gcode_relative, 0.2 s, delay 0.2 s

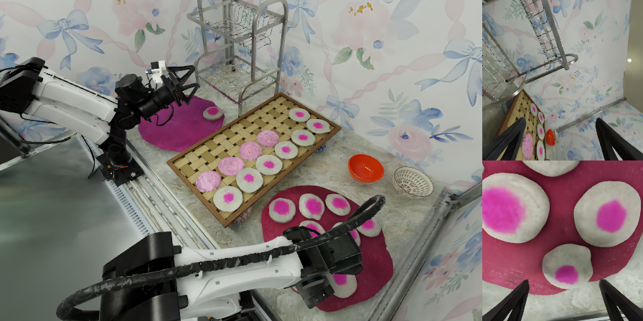R 181 -378 50, 25 -4 -97, -24 -97 -3, 92. L 306 219 261, 97 -10 23, -24 -34 91, 92. Camera -20 -375 672, 41 46 -79, 74 -67 0

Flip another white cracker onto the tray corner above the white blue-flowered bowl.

T1 G91 G1 X0.2 Y-0.5 Z-2.8 A0.2 B0.5 C-0.1 S92.6
T2 G91 G1 X0.0 Y0.0 Z0.0 A0.0 B0.0 C0.0 S92.6
